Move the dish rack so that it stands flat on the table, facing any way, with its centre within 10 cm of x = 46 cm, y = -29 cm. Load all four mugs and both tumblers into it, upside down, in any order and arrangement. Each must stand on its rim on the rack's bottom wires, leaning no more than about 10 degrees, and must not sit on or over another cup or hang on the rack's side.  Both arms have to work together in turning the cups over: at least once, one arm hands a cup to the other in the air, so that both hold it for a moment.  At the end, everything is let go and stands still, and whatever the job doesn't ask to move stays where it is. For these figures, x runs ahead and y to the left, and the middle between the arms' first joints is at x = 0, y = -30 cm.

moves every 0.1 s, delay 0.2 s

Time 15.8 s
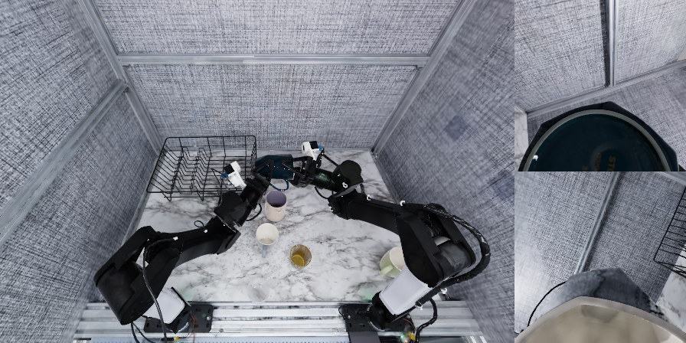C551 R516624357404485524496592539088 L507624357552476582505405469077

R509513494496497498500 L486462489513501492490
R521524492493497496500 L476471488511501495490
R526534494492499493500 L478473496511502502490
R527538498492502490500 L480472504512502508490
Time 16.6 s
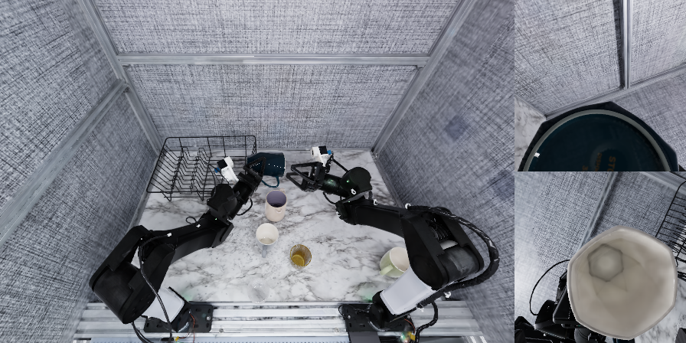C551 R524629355404488527501590543095 L500627364554483583516406470077

R502560497494511475500 L488476518513505521490
R503552496493508479500 L490476513513505516490
R503547496495509477500 L486481517512504518490
R504546496496509475500 L486485518511505520490
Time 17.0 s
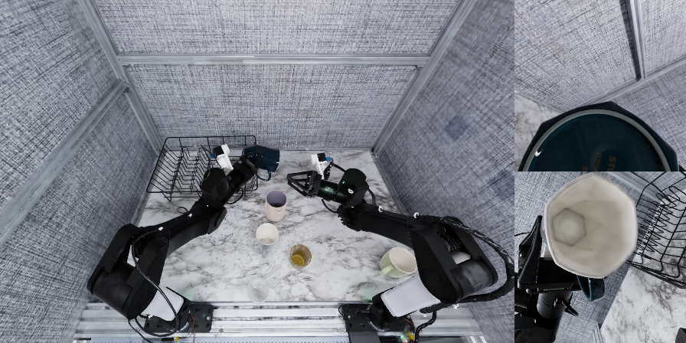C551 R524638355407503536519588543095 L495625371558491581532411467077

R503540494495507478500 L491481513512505517490
R504537494496507477500 L487480517512505518490
R506535495497508475500 L485481519512505520490
R505530495497506478500 L489478517513506517490
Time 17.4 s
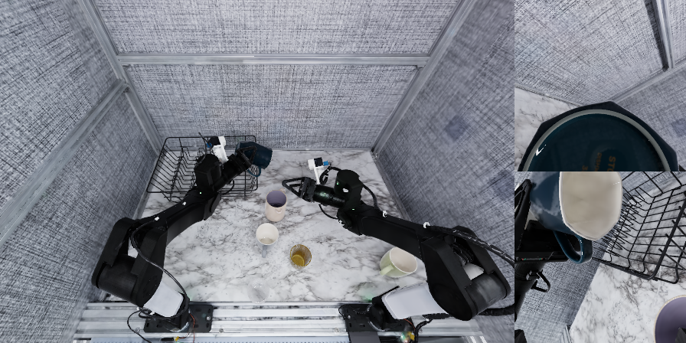C551 R523645354412518544538582543095 L490629379561503580547418467077

R505525495498506478500 L484481521513505519490
R507523496499507477500 L484484523512505521490
R506521495498506479500 L488482520512506518490
R507520494498507478500 L487482524512505519490
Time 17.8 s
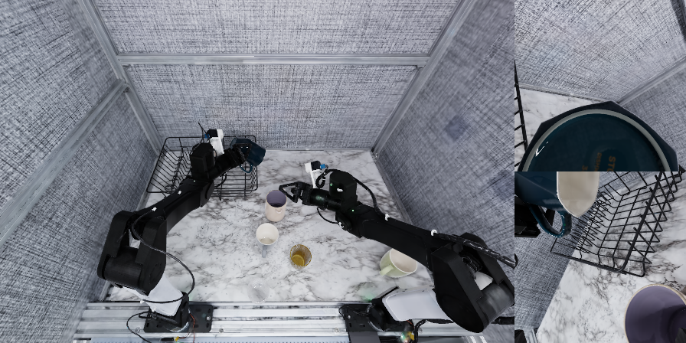C551 R523650354420532551555573540095 L484632387561514578560427466077

R509520495499508476500 L486484526512506521490
R509518495498507479500 L490482524512506518490
R509518495498507478500 L489483527512505519490
R510518496498509476500 L488486529511505520490
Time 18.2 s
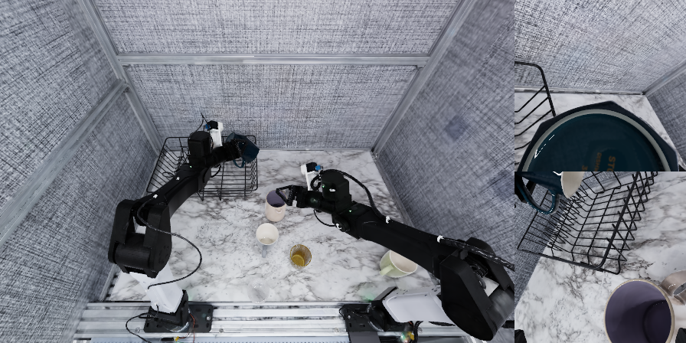C551 R523653353431544557570560538095 L479635396560525576571440464077

R509517495498507478500 L492483527511505518490
R509518495499509477500 L491486530511505519490
R511522496499510476500 L491489532511504521490
R510522495498509478500 L493486529511504518490
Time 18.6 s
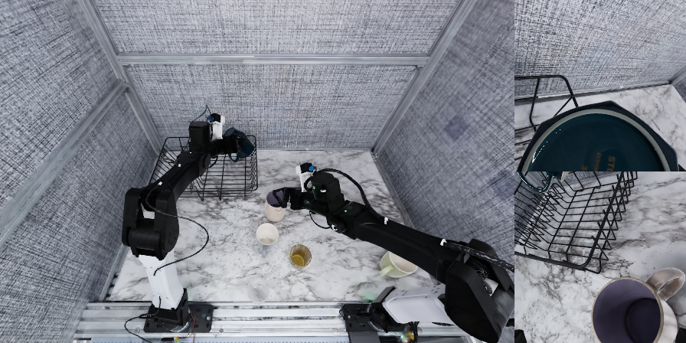C551 R522654353441551563580548536095 L477638405557533575579452461077

R508525496498510477500 L494491531511504520490
R509530496498511475500 L495494532511504521490
R508529496498510478500 L495490529511503518490
R505532492498508478500 L496493530511503519490
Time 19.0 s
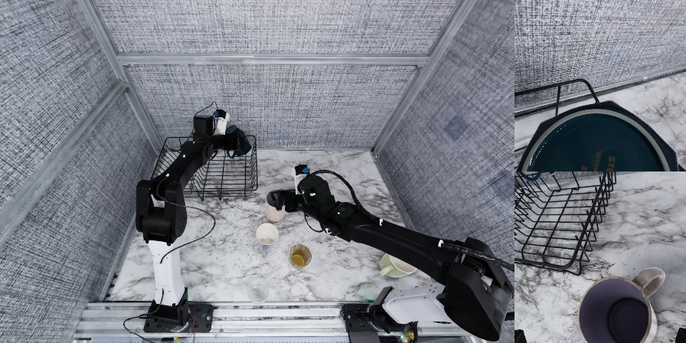C551 R522655353457557570590531529095 L475643416552544573585468458077

R503534490498507477500 L497496531510503519490
R502531490497505480500 L499490528511503517490
R503530490497504482500 L500498523509503514490
R508527492497504483500 L503505517506503512490
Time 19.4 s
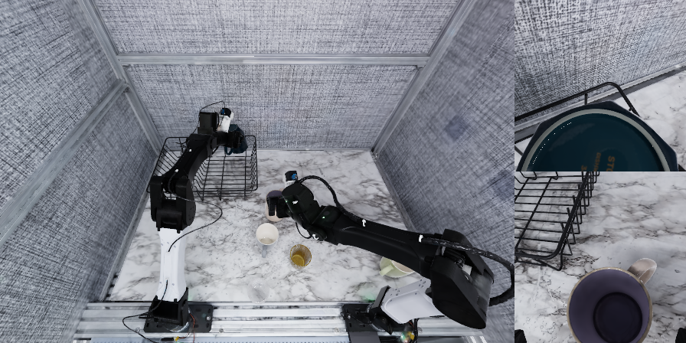C551 R518661351471561574596516525095 L473650426545551573589485456077

R507525492497504484500 L506505517506503510490
R507522493496503487500 L508503512505503507490
R510518494496502489500 L508499505504503504490
R512515496496502491500 L508491502505503502490
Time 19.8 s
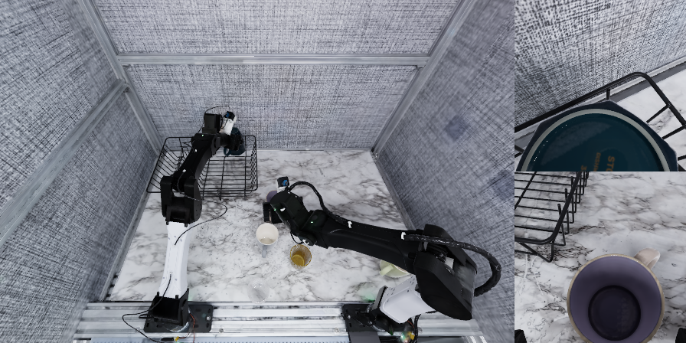C551 R516665349478562576597506523095 L472660431539558571590494456077

R512515496495502492500 L507483504508503501490
R511515495495502492500 L507482505508503501490
R511515495495501492500 L507485505508503500490
R509514496495501493500 L507486505507503500490
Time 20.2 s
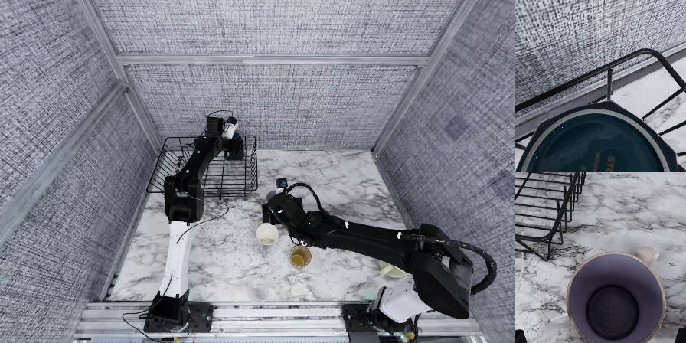C551 R516666349481562576597503522095 L472666430537563568590495456077

R507512496495501494500 L508489504507503500490
R506508497497501496500 L508490504507503500490
R504504498 L508490504507503500490
R503502499 L508484506508503500490
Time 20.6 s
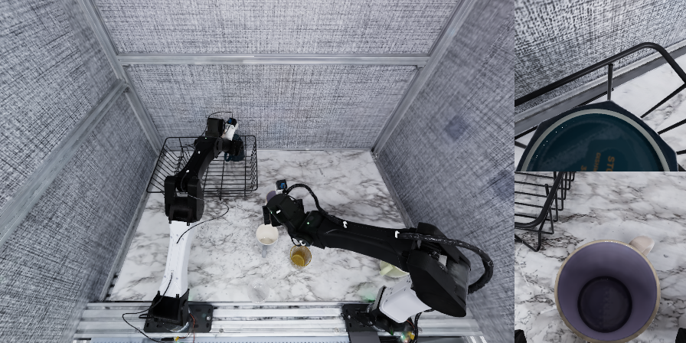C551 R518669348484565574598499522095 L471668430537564567590494456077

L508479508509503500490
L508477508510503500490
L508477508510503500490
L508476508510503499490
